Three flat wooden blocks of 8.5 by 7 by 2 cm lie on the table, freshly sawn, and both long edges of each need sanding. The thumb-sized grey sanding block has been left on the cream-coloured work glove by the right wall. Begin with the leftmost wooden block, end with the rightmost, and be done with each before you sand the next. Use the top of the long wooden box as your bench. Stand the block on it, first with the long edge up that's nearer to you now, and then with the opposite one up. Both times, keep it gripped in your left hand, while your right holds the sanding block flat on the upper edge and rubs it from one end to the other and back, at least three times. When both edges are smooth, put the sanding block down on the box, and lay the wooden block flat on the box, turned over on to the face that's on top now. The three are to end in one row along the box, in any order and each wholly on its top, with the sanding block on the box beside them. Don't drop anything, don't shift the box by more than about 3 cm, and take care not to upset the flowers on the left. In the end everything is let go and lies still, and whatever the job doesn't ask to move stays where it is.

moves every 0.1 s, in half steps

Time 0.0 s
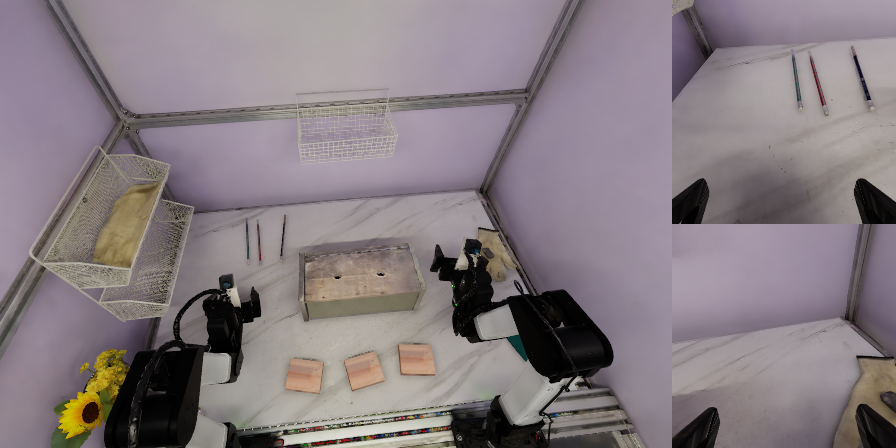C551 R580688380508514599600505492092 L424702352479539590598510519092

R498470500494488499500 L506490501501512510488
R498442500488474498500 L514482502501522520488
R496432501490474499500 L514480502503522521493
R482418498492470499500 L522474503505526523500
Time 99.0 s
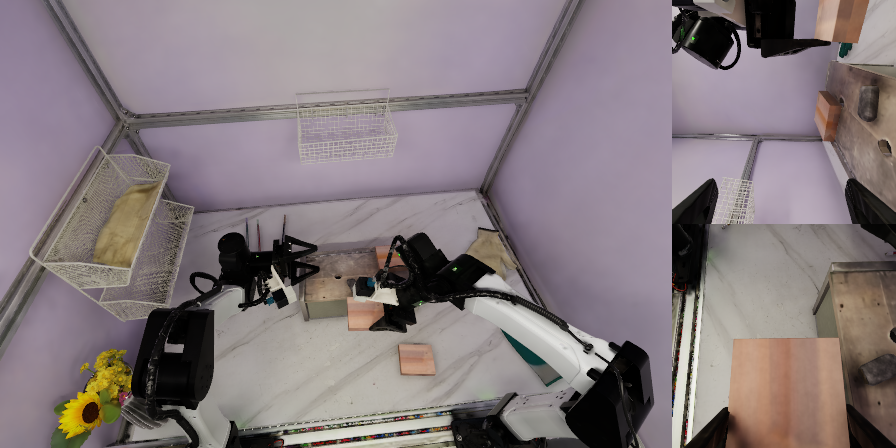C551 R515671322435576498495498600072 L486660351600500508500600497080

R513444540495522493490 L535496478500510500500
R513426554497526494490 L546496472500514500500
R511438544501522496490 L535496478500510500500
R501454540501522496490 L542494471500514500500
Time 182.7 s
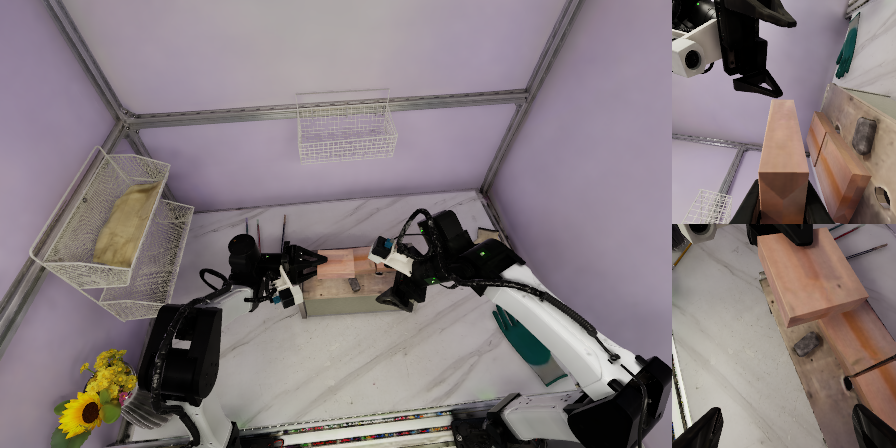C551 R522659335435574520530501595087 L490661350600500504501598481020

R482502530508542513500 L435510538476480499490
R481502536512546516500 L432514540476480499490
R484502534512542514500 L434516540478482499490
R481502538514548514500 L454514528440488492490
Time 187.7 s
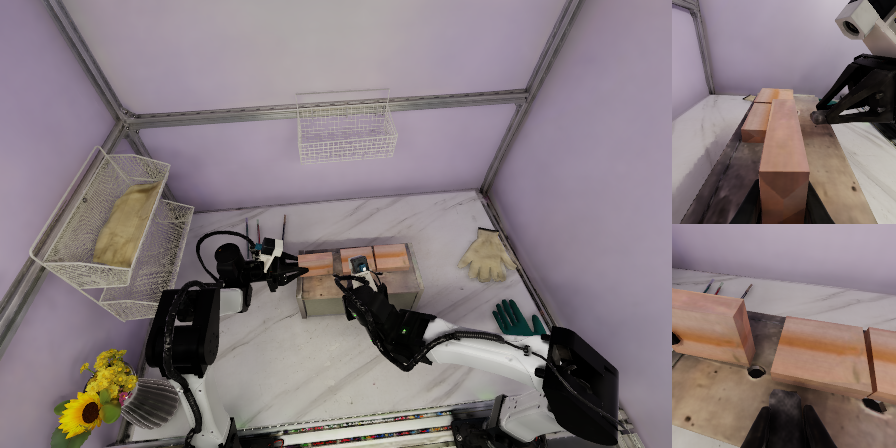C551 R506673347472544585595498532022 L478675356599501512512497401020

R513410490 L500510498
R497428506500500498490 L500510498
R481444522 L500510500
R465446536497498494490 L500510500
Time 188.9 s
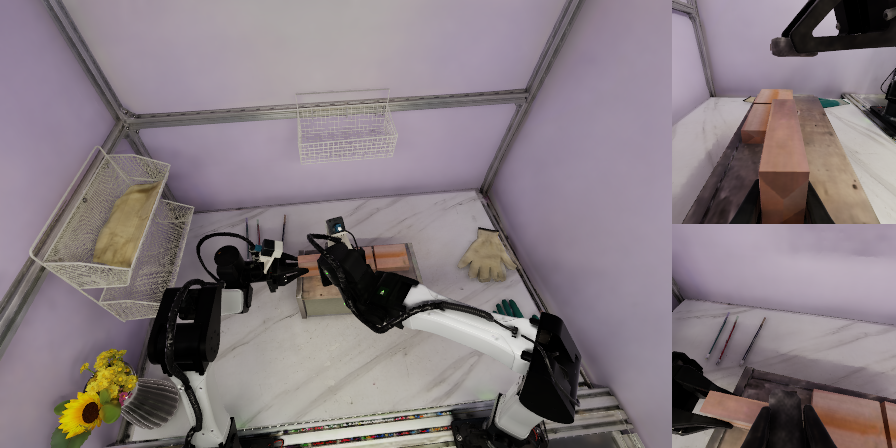C551 R493654357472543586595499532022 L478675356599500511511500401020

R491532511499496496490 L500508498
R493534511499496496490 L500508498
R493532511 L500508498
R493532511 L500506500
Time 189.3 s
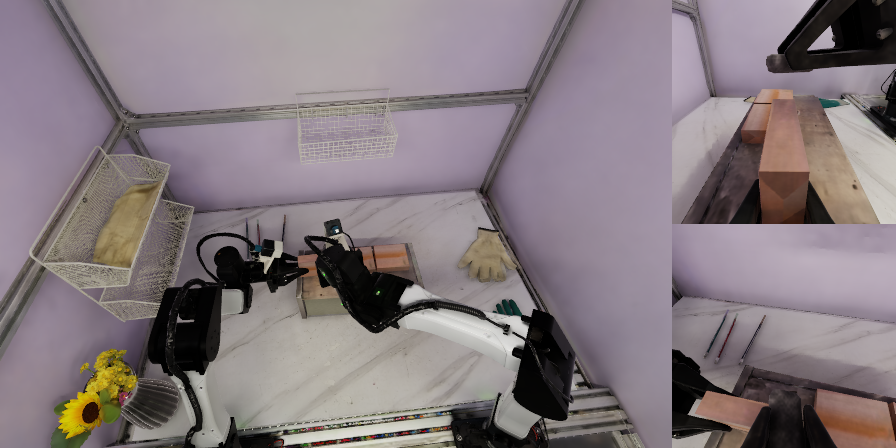C551 R492657358472544586595498532022 L478675356599500512512499401020

R493532511 L500506500
R497526510 L500506500
R497520508 L500506500
R499516508 L500506500
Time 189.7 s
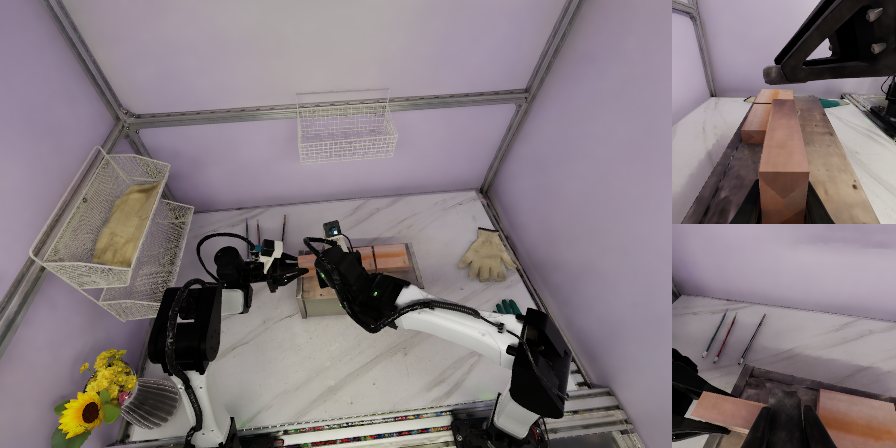C551 R491659359472544586595498532022 L478676356599500512512499401020

R499514506 L500504500
R499516506 L500506500
R499516506 L500506500
R499514504 L502506500
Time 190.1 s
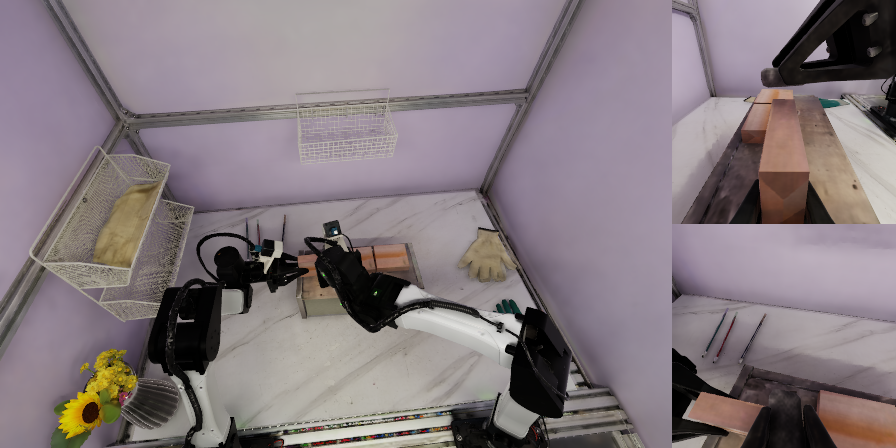C551 R491660359472544585594498533022 L478676356599500512512499401020

R500510502 L500504500
R498504500 L500504500
L500506500
L500506500
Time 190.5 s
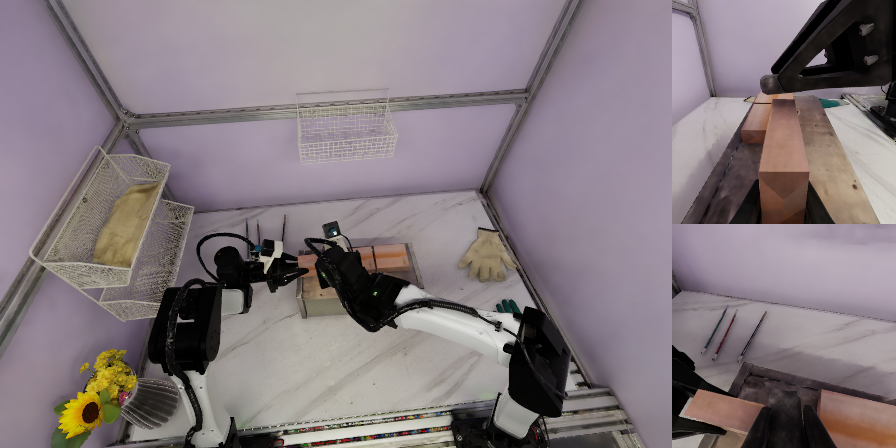C551 R491661359471544585594497534022 L478676356599500512512499401020

L500504500
L500504500
R502512500 L500504500
R502526500 L500504500
R496526498 L500504500
R490518499 L500506500
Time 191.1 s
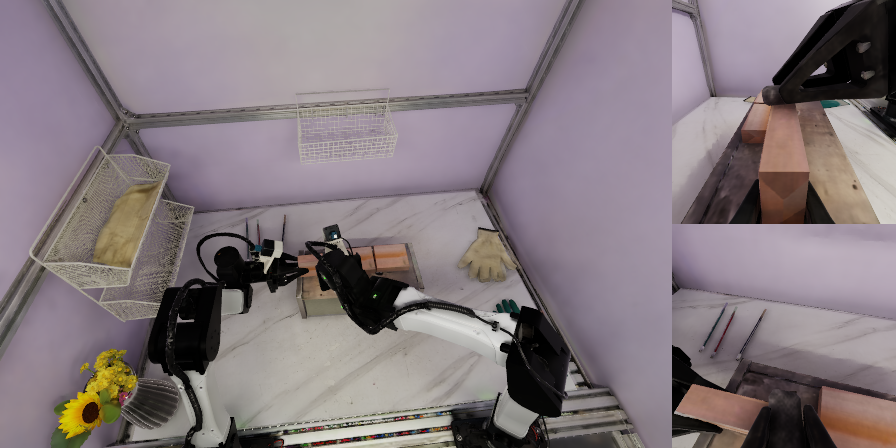C551 R491663359471544585594497534022 L478676356599500512512499401020

R472510496 L500504500
R458510495 L500504500
R442510493 L500504500
R431512487 L500504500
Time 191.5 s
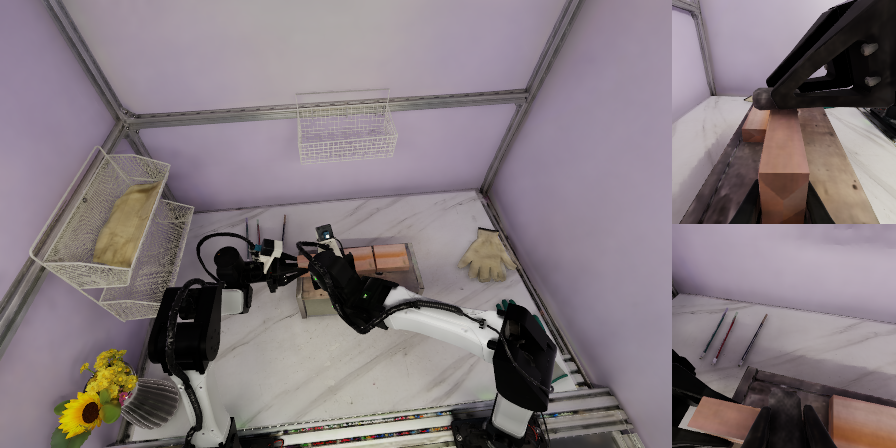C551 R486663360473542587595496532022 L478676356599500512512498401021

R428512483494498499490
R430512481492496499490
R438510480492496501490
R450510482492496499490
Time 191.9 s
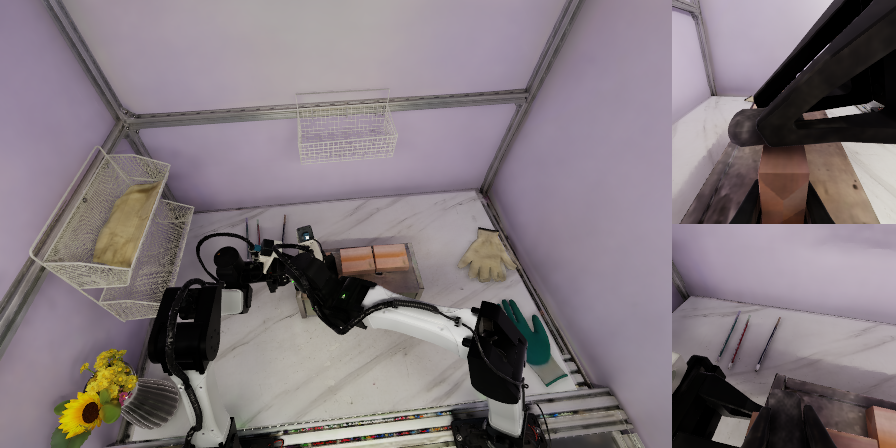C551 R476663360472542586594497533022 L478676356599500512512498401020

R468510482494498499490
R482510486494500499490
R503510488
R517512490
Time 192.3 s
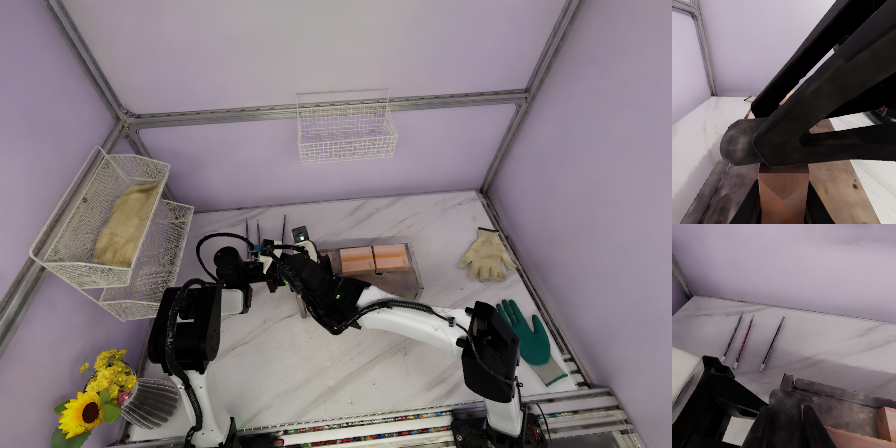C551 R474663359471542586594497533022 L478676356599500512512499401020

R539514493
R561514496494498497490
R581514496493498493490
R599514500493502489490
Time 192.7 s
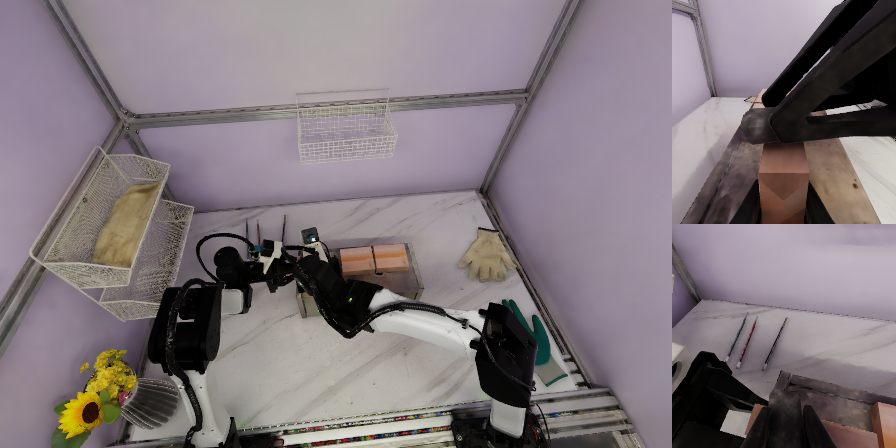C551 R479663358466540585593502536022 L478676356599500512512500401020

R600514507494504487490
R594512508494504487490
R578510506496504487490
R564508504496504487490
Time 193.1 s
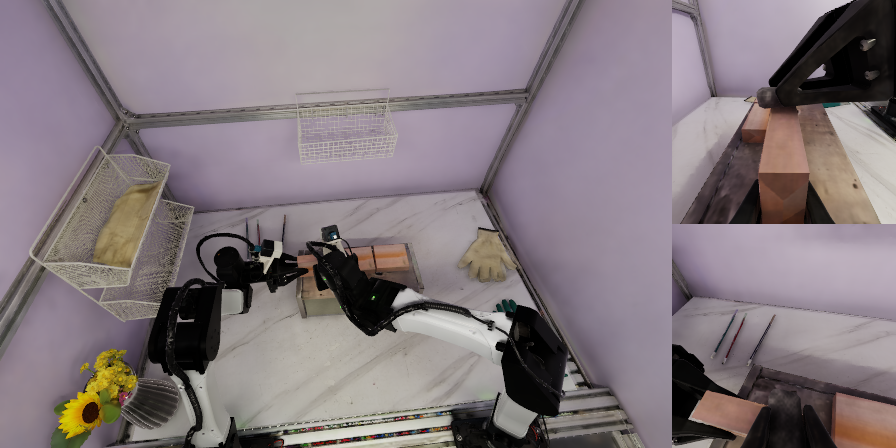C551 R489663360466541585593502536022 L478676356599500512512500401020

R540508499496504487490
R523510497496506487490
R501510494495506489490
R483512492495506489490
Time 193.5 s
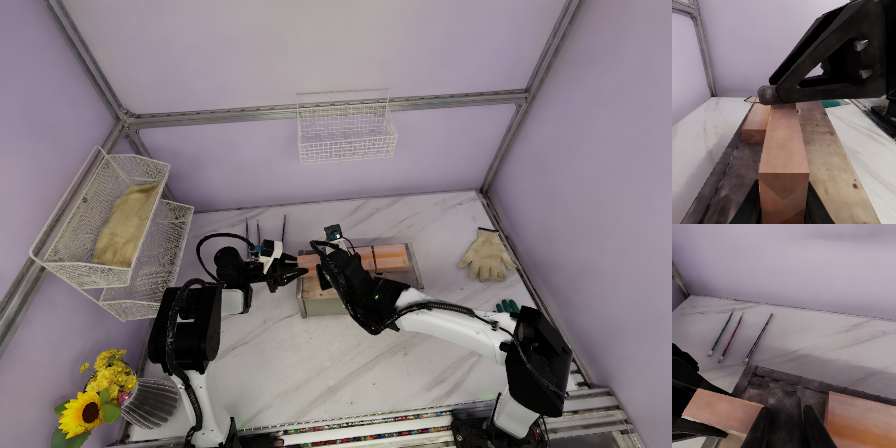C551 R490663360467542585593501536022 L478676356599500512512500401020

R459510491497506490490
R439510488497504492490
R428510483497502496490
R428510481494502497490
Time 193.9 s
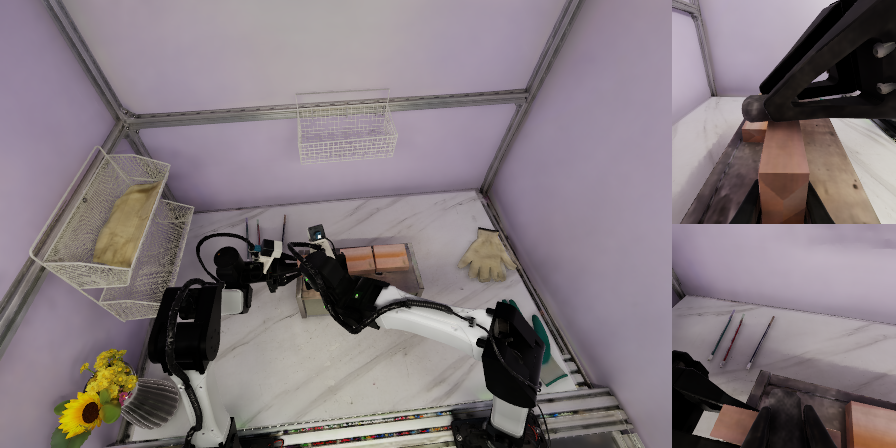C551 R482663360471541586594497533022 L478676356599500512512499401020

R436510480494500497490
R446508481492500497490
R470508484494500497490
R484508486494500499490
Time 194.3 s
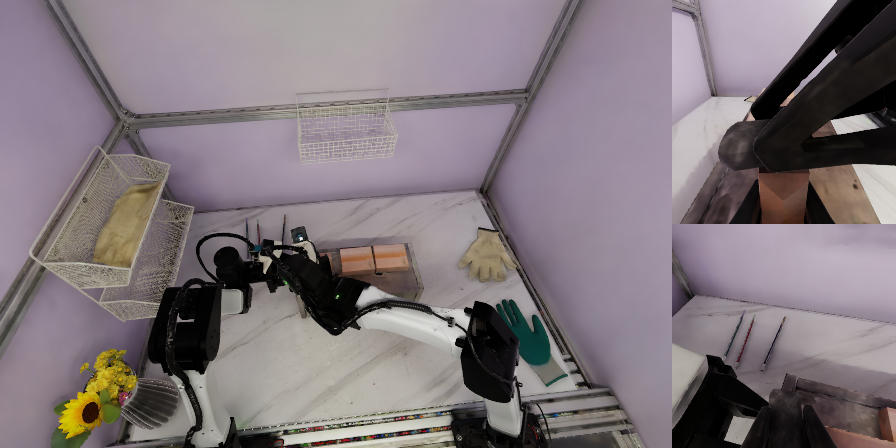C551 R474663359471542586594497533022 L478676356599500512512499401020

R505510491
R519512492
R537512493
R555512493494498497490
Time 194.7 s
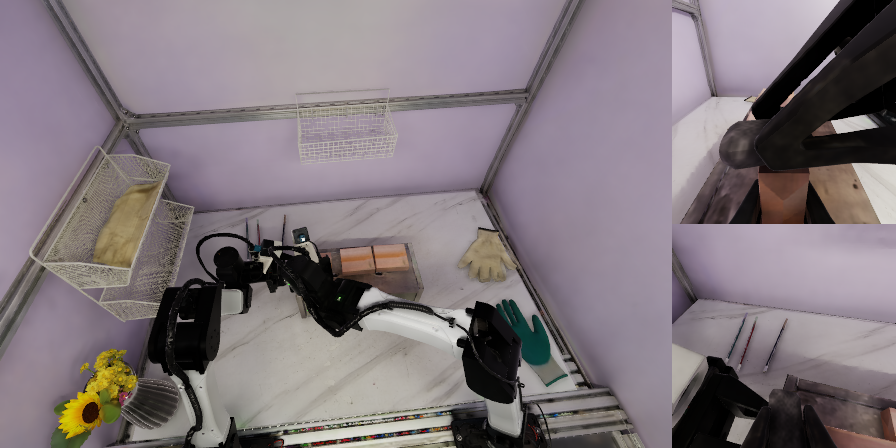C551 R474663359469540586594500534022 L478676356599500512512499401020

R571514495493500493490
R579514500493502489490
R574514503494504487490
R568512505494504487490
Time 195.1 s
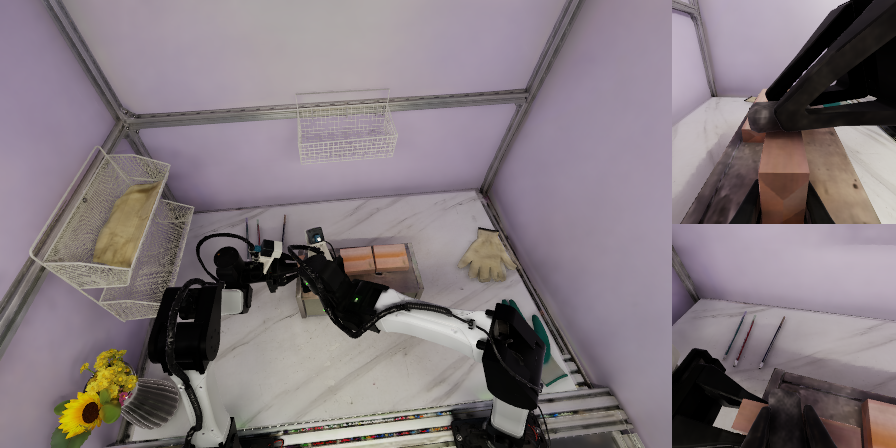C551 R481663358466540585593502536022 L478676356599500512512500401021

R562512504494504487490
R558510503496506485490
R556510501496506485490
R554508501496506487490
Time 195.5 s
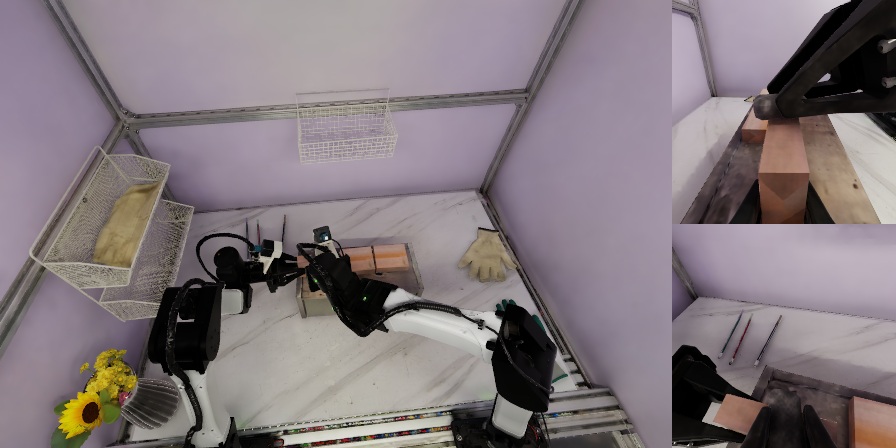C551 R484663359465541584593502537022 L478676356599500512512500401021

R554506501496508487490
R554502503496508487490
R548502502496508487490
R544502500498508488490
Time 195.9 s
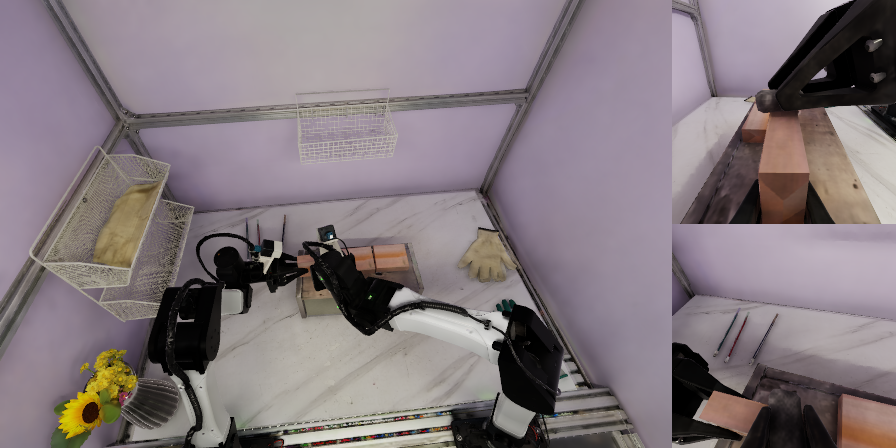C551 R487663359466542584593502537022 L478676356599500512512500401021

R540502499497508490490
R536502499497508490490
R536502499497508490490
R536502499497508490490
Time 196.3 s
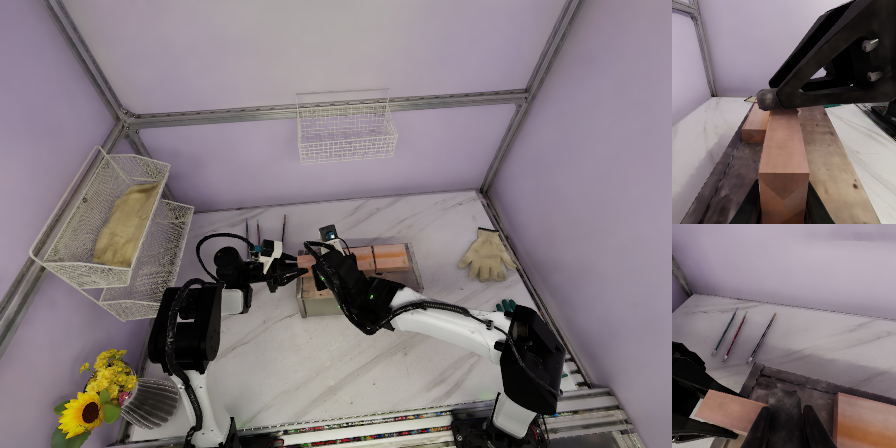C551 R488663359467543584593501536022 L478676356599500512512500401021

R532502500497506490490
R520502499499504492490
R508500497
hold
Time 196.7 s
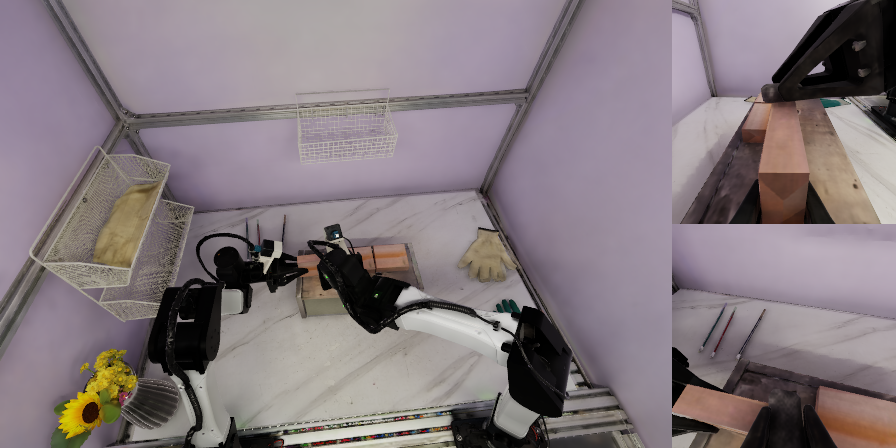C551 R492663360471544585594497534022 L478676356599500512512500401021

hold
R496500498
R496500498
R496500498
R496500498
R496500498
R496500498
R496500498
hold
R488510498
R480520497
R464520497
R448522495
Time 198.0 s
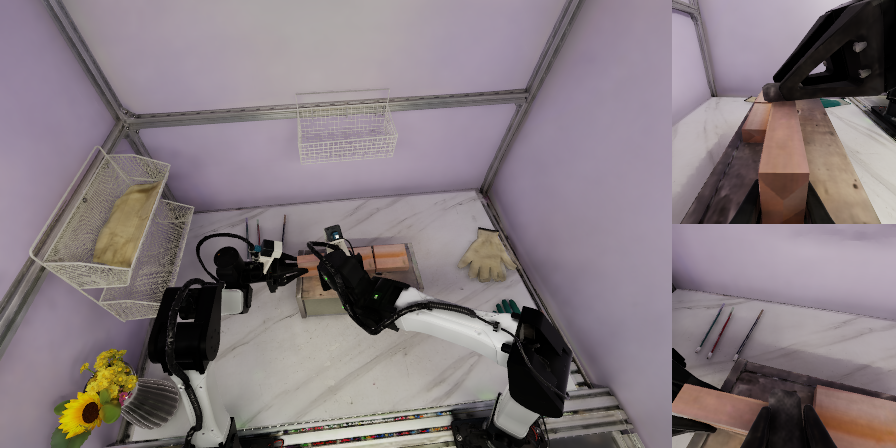C551 R492663359473543586595495532022 L478676356599500512512500401021

R426520495
R408520492496496503490
R400522491493494505490
R401522487493492507490
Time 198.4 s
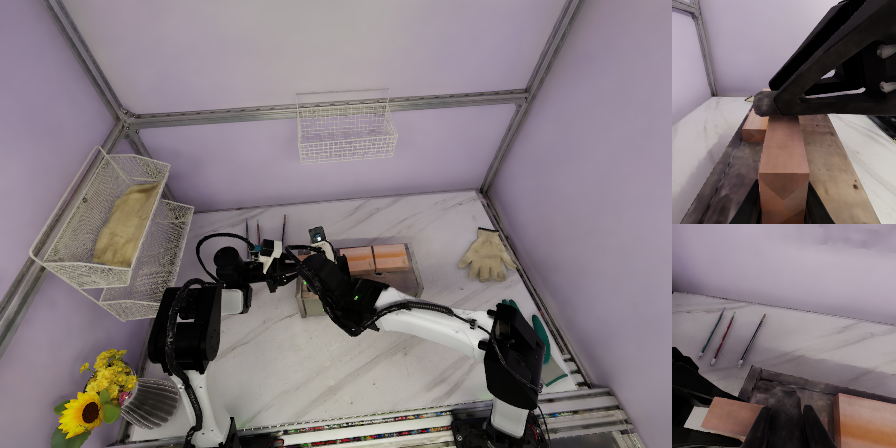C551 R484663359476542588595492529022 L478676356599500512512499401020

R411522489493492507490
R421520488491492507490
R439520490491492507490
R453520492491492509490
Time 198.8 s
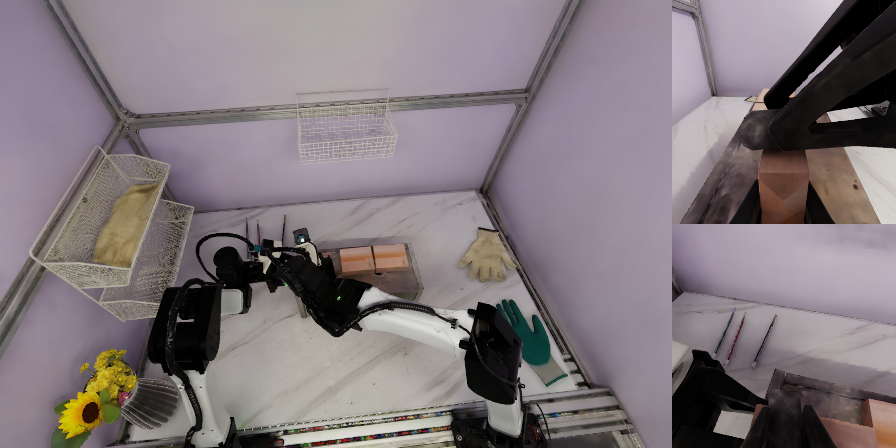C551 R477663358476542587595493530022 L478676356599500512512499401020

R478522495493494507490
R492524499493494507490
R516524500493494507490
R538524503493492507490
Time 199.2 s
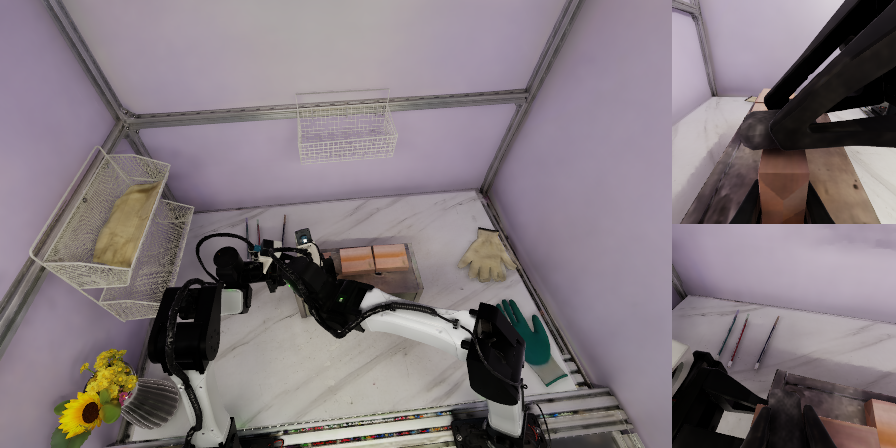C551 R477663358472541587595497532022 L478676356599500512512500401020

R556526503492492501490
R571524509492496497490
R573524515495500493490
R572522517495502493490
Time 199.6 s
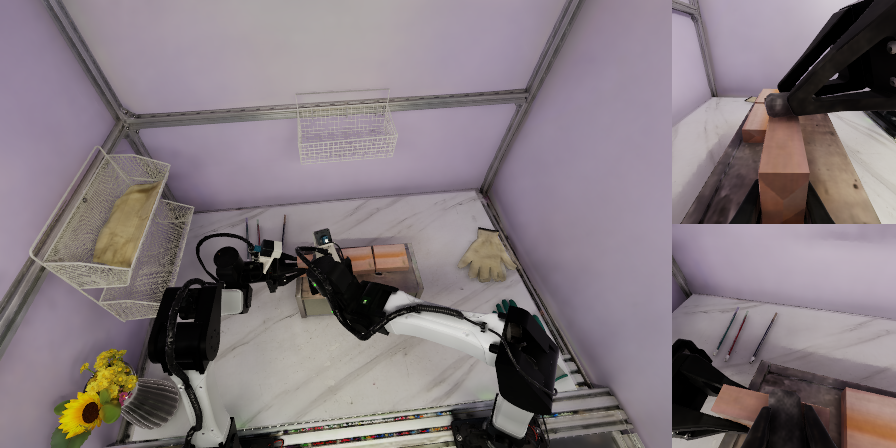C551 R487663357468542585594500535022 L478676356599500512512500401020

R558520517497502494490
R546518516497502494490
R525518513497502494490
R507520511497502494490
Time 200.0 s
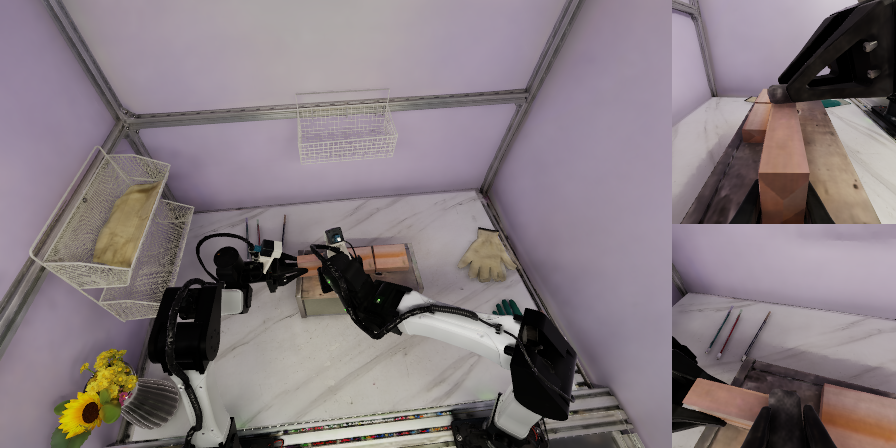C551 R491663358468542585593500536022 L478676356599500512512500401020

R483520508497504494490
R465522506497504494490
R441522503497504494490
R421522502
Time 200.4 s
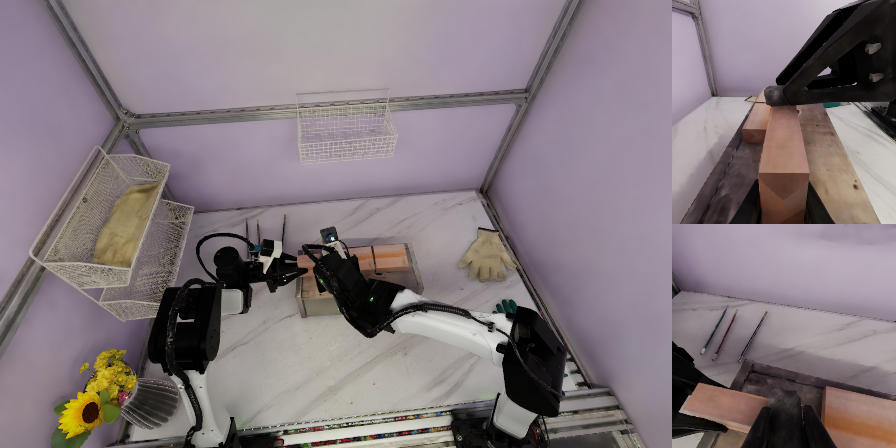C551 R489663359472542586594495532022 L478676356599500512512499401020

R410522497
R404522492494496503490
R411520489491494505490
R417520489491494505490
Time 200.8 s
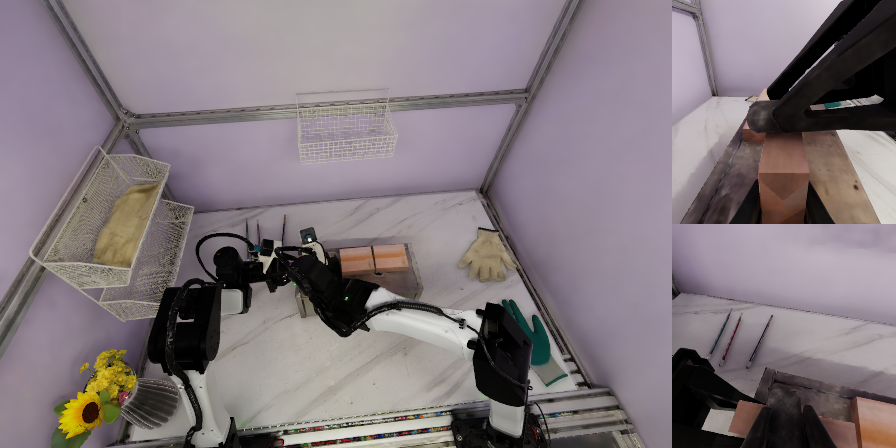C551 R479663359475542587595493531022 L477676356599500513513499401020

R439520490491494507490
R455520492493494507490
R480522497493494507490
R494524499495494507490
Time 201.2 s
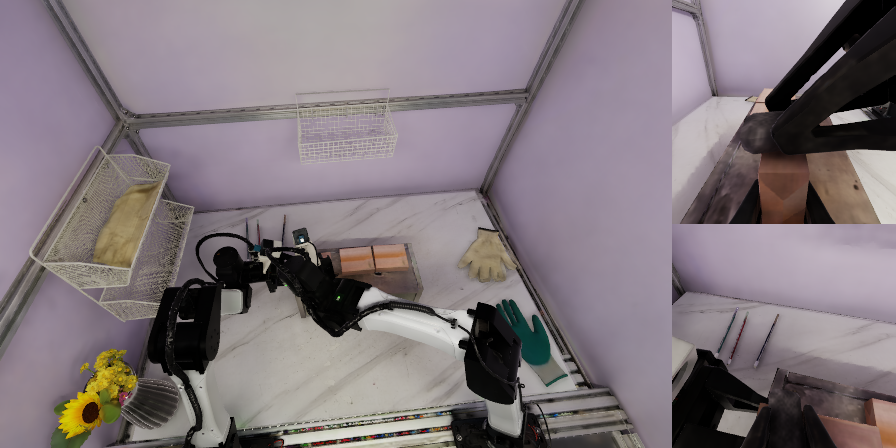C551 R476663358474543587595494531022 L477676356599500513513499401020

R514524500495494505490
R534524502493494505490
R550524502492494499490
R558524507493498495490
